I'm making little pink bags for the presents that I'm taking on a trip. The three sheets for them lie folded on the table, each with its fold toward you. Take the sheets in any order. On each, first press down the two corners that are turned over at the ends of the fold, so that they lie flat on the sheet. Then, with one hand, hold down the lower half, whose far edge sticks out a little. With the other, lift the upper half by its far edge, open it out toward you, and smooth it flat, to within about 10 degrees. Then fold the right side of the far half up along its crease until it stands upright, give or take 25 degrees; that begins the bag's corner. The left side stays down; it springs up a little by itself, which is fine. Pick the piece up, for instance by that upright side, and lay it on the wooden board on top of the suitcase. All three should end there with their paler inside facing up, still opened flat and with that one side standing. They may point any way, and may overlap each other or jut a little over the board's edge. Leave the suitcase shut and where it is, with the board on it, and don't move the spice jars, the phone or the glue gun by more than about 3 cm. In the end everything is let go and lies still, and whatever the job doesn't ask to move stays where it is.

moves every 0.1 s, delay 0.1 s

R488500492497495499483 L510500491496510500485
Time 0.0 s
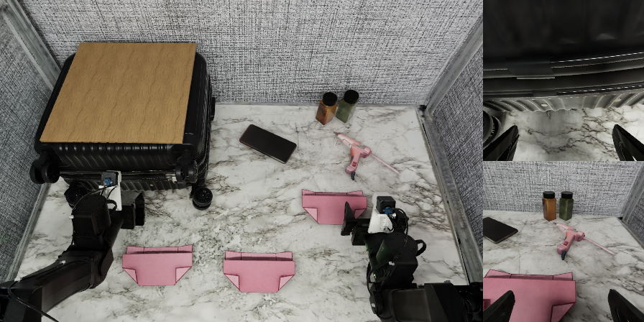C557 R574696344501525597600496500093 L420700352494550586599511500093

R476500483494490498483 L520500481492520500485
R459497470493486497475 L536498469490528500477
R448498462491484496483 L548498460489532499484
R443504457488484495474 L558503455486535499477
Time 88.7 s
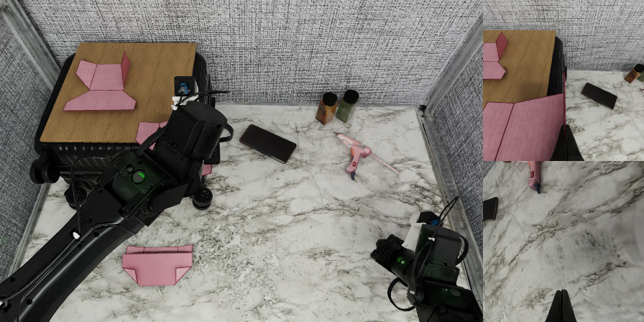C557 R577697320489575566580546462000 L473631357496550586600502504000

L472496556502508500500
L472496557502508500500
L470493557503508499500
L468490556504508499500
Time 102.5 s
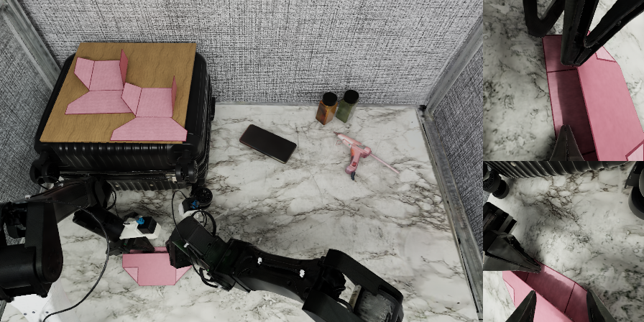C557 R457707322440569540580548535050 L440717320566573480486486402000

L496512494497503505500
R500497499 L496512494497503505500
R500497500 L495512494497502505500
R499497500 L495512494497502505500
R499497500 L495512494497503505500
R498502498498501501510 L496511494497503505500
R496506496497502503510 L496511494497503505500
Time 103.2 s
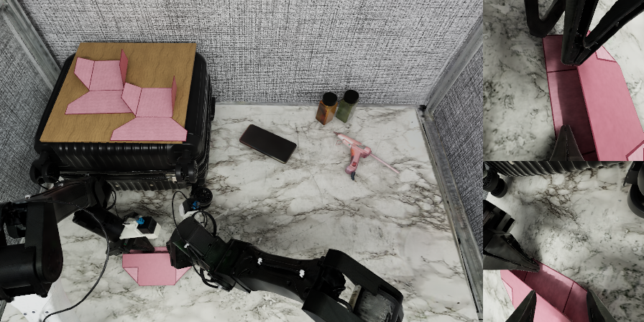C557 R458707322441570540580548535054 L440717320566572480486486402000

R496511494497502503510 L495512494497503505500
R496516492497501502505 L495512494497502505500
R495515487499499500500 L495511494497502505500
R493512482500496499500 L495512494497503505500
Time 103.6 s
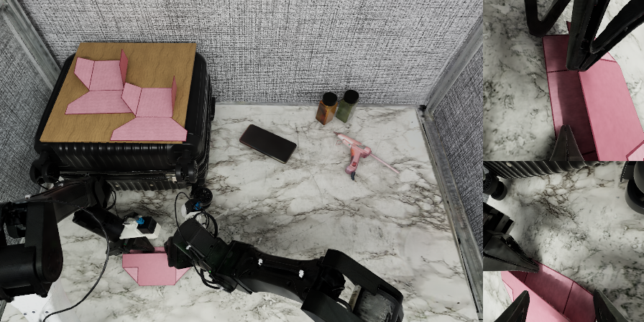C557 R458708322440569541580551532063 L440717320566572480486486402000

R493505476506488495500 L496512494497503505500
R496497476511482491500 L496512494497503505500
R497490474518474489500 L495512494497503505500
R496483470522468487500 L495512494498502505500
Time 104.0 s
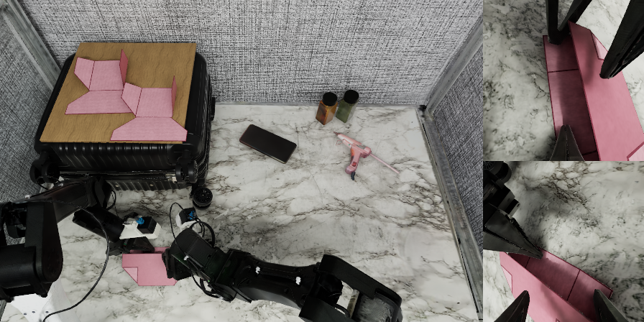C557 R457709316439569538578545543063 L440717320566572480486486402000

R496487475517475490500 L497501498498503506500
R496494483511483493500 L499490501497503506500
R496499490505490497500 L497489497497503506500
R498501493502494498500 L496489492498502504500
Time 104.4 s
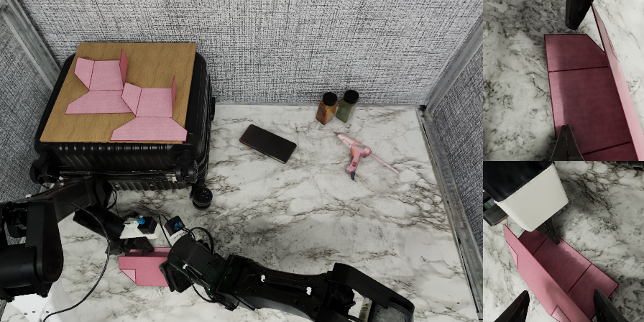C557 R456705311437569535570531564064 L439717320564574479485485402000

R498500494501496499500 L498494487497501502500
R499501495501497499500 L500498485497500502500
R499501495 L498504486497500501500
R499500496 L496509489
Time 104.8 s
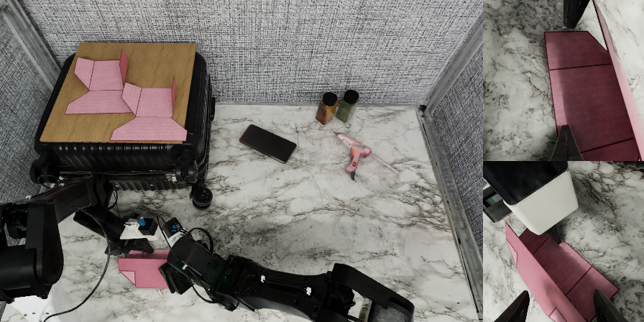C557 R456705310436569534568529567064 L439717319563575478484485402000

R498497486508489496500 L495511489497501502500
R498494476516478492500 L495513489497502503500
R495496466521471489500 L495513489496502504500
R493499461524468488500 L495513489496503505500
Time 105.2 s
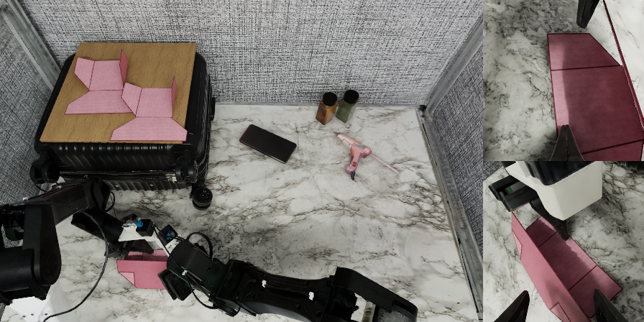C557 R456704306435569532560520577064 L439717319566573481486487402000

R483500463517477491500 L495513490496503505500
R476500466509488494500 L495513490496503506500
R466500468498504499500 L495513490496503506500
R459503470491517503500 L495513490496503506500
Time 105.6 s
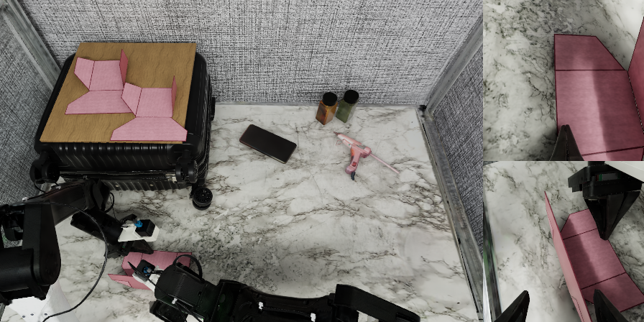C557 R450701292432568526540504592064 L439717319566572481486487402000

R466521475483528505500 L495513491496503506500
R479537479477536506500 L495513491496503506500
R492548496474540506500 L495513491496503506500
R497549509474541508500 L494513491497503506500
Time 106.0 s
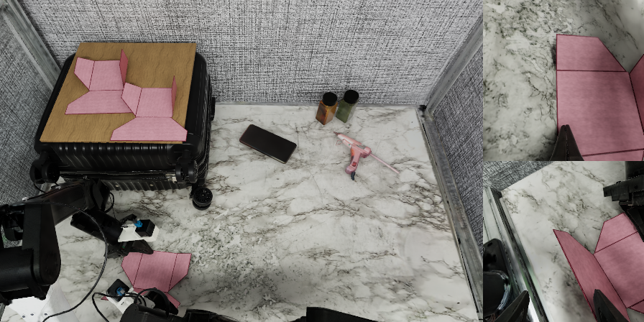C557 R438702280432567529554520582064 L439717318566572481486487402000

R500539514479536508500 L494513491496503506500
R501526513483531509500 L495513491496503506500
R501514509488525508500 L497502492496503506500
R503510507491521507500 L499492494496503506500
